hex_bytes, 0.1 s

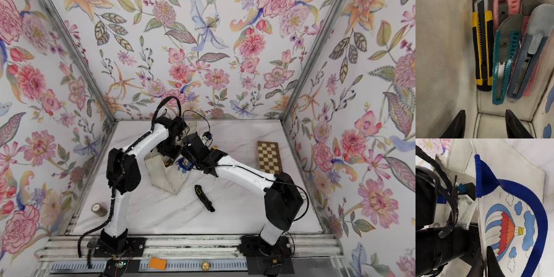R -94 664 490, -42 58 70, 65 73 -22, 6. L -197 766 523, -18 98 6, 90 19 -39, 48. Camera 873, 0 77 64, 100 0 0

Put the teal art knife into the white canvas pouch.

800800800800800800FFF7DC7FE7897C98388047FC
